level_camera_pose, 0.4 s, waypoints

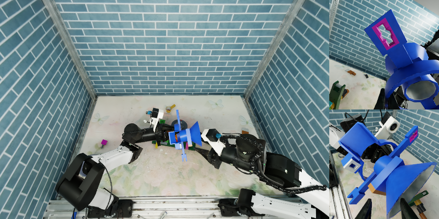R 135 552 286, -74 40 55, 54 -14 83, 40. L 58 587 371, 98 -19 6, -3 -44 -90, 6. Camera 903, 1 77 64, 100 -1 0
R534638322426540555554486583040 L514647343598481506497456410006

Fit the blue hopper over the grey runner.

R534638322426538556555486582040 L514647343598481506497456410000
